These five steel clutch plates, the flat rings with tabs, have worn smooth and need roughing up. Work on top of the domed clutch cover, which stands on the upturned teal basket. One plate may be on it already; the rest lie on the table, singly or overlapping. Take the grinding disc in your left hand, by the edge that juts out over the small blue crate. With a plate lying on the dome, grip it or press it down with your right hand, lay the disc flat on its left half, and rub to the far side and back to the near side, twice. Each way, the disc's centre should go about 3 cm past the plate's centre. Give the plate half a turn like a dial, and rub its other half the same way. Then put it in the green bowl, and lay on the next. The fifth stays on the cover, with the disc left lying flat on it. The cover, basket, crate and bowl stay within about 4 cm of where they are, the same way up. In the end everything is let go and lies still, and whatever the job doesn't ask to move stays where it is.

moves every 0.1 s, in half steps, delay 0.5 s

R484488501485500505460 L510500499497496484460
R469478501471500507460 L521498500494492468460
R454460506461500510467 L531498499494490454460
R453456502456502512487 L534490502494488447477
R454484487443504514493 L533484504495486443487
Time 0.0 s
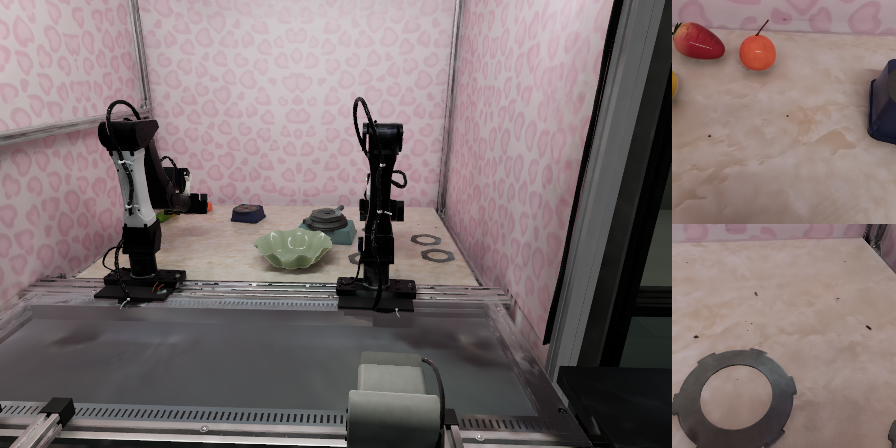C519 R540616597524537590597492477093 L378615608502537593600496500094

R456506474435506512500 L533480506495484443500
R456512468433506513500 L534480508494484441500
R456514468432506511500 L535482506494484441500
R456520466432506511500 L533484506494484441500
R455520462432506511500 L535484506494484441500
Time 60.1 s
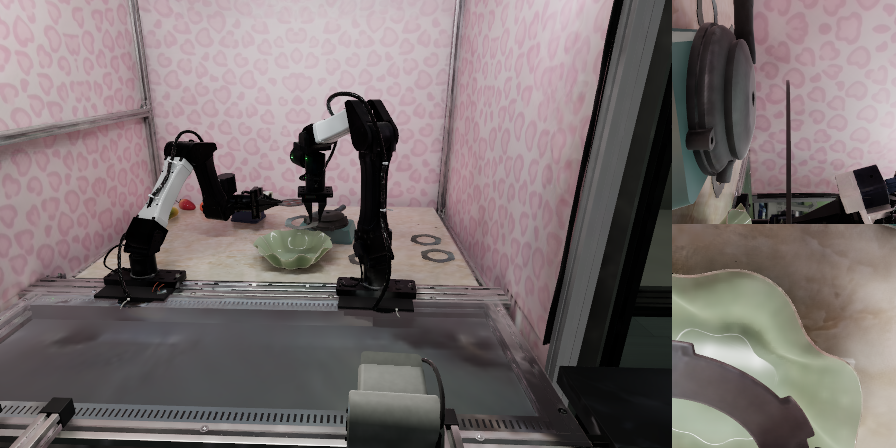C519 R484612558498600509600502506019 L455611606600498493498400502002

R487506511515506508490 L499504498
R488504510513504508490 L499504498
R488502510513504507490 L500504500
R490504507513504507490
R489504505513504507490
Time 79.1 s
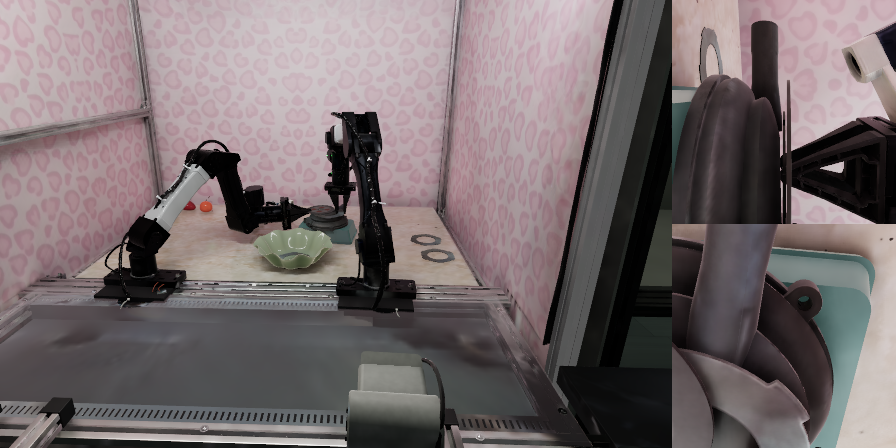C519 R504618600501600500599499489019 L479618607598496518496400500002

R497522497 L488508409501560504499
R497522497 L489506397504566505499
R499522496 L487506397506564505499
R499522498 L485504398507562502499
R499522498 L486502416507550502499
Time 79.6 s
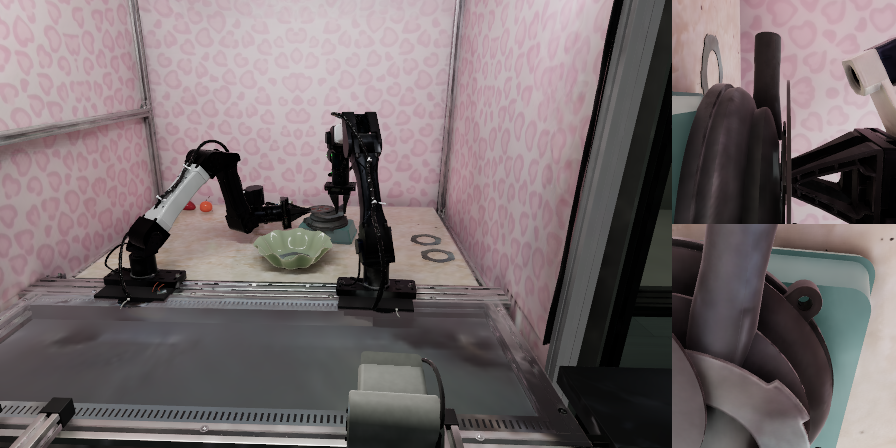C519 R504618600501600500599499489019 L479618607599496517495400503002

R499522498 L486502435507540502499
R497522499 L487498452510528499499
R497522499 L490498455512524498499
R499522498 L490498488508506500499
R497522499 L491500518506490500499
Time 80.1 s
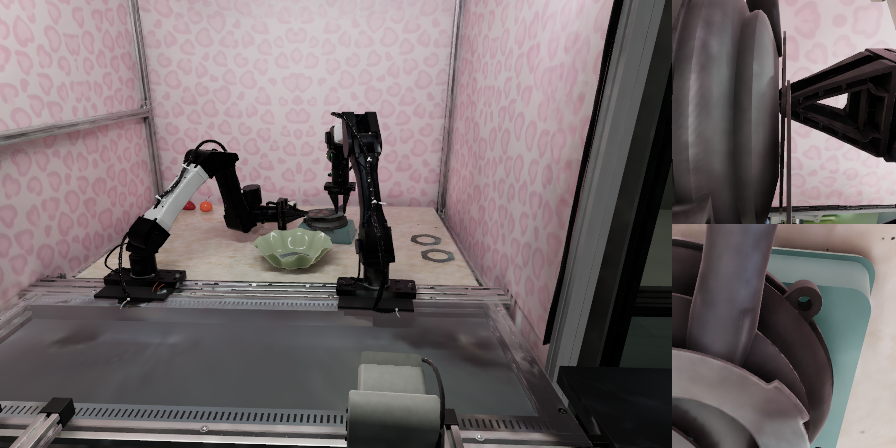C519 R503618600501600500599499489019 L477618596600497491497400501002

R499522498 L492500540502476499499
R499522498 L491500564498462501499
R499522498 L495500579496450499499
R499522498 L495500590496442499499
R499522496497496497490 L494500588496442499499
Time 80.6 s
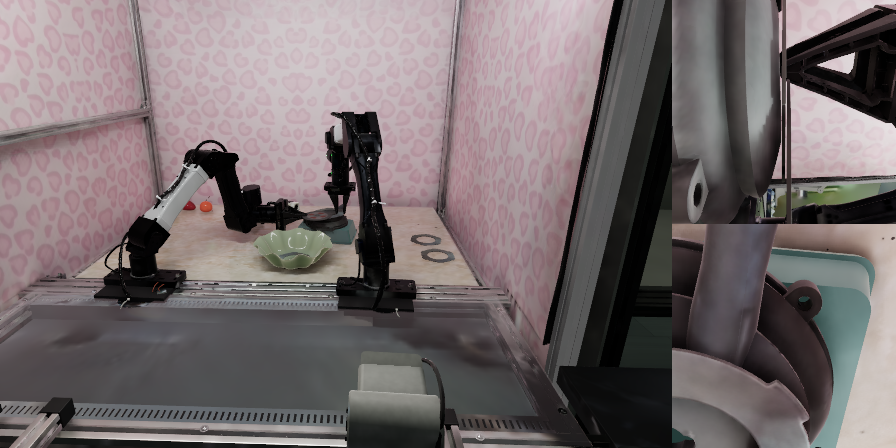C519 R503618600501600500599499490019 L477619593599497483497400499002

R499522496497496497490 L493502584496444499499
R499522496497496497490 L491502566496456499499
R499522496497496497490 L491502551496466499499
R499522496495496497490 L490502537494474500499
R499522496495496497490 L490502528491480499499
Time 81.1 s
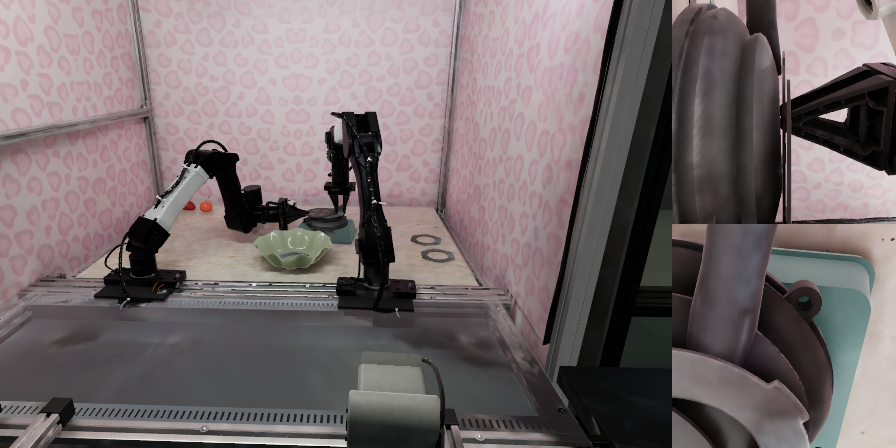C519 R503618600501600500599499489019 L478618601600496501496400499002

R499522496495496497490 L491504499492502500499
R499522496495496497490 L491506471492524502499
R499522496495496497490 L490508447497540503499
R499522496495496497490 L489508424499554504499
R499522496495496497490 L488508407502562506499
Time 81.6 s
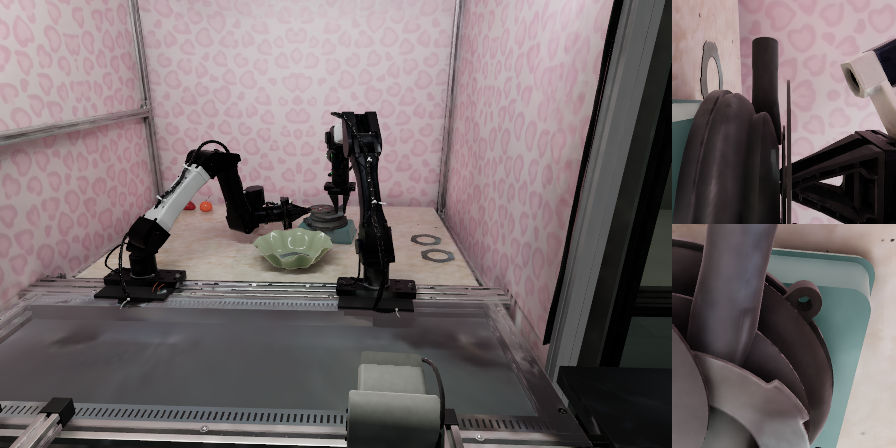C519 R503618600501600500599499489019 L479618608598496521495400500002

R499522496495496497490 L489508397504566505499
R499522496497496497490 L489508411504554505499
R499522498497496497490 L489506411503552503499
R499522498497496497490 L486504416505550503499
R499522498495496497490 L487504426503544503499
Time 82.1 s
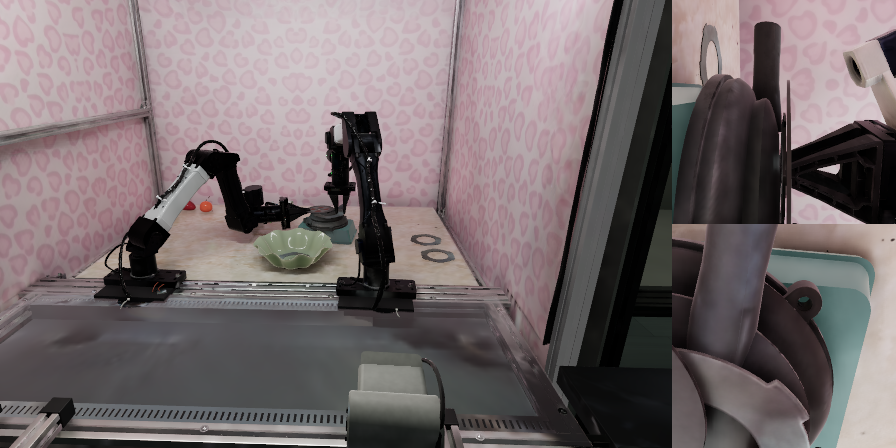C519 R503618600501600500599499489019 L478618606599496513495400503002

R499522498497496497490 L487502439505534503499
R499522498497496497490 L489500451506528500499
R499522498497496497490 L489500457508524500499
R499522498495496497490 L490498461512520498499
R499522498495496497490 L493480477506510500499
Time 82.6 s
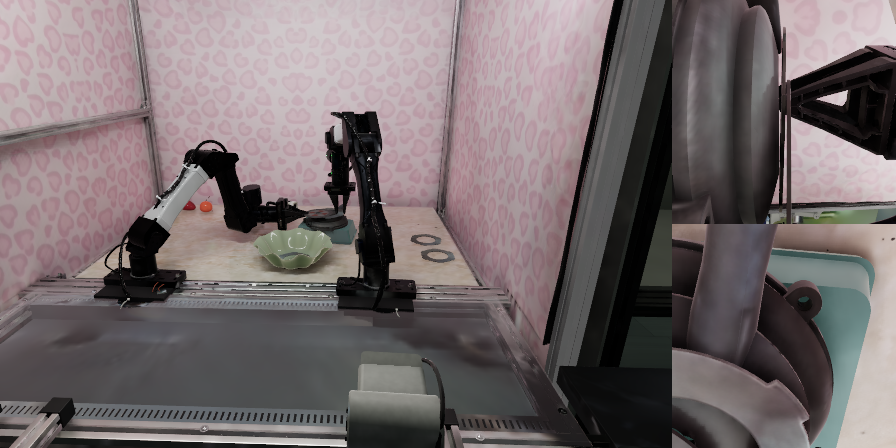C519 R503618600501600500599499489019 L477618596599496490497400501002

R499522498497496497490 L497462490498502501499
R499522498497496497490 L497462490
R499522498495496497490 L497464490
R499522498497496497490 L497466490
R499522498497496497490 L497466490
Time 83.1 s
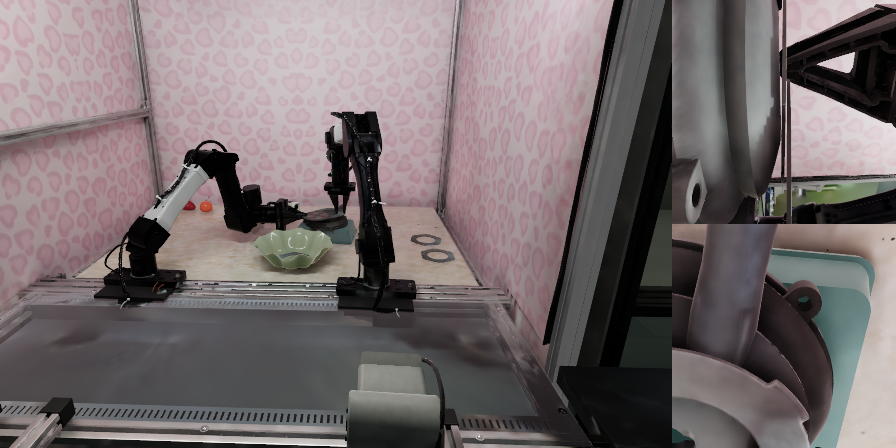C519 R503618600501600500599499489019 L477619593598497482497400500002

R499522498495496497490 L497466490
R499522498495496497490 L497466490
R499522498497496497490 L497468490504504499499
R499522498497496497490 L498470492507504496499
R499522498495496497490 L498472494511504495499
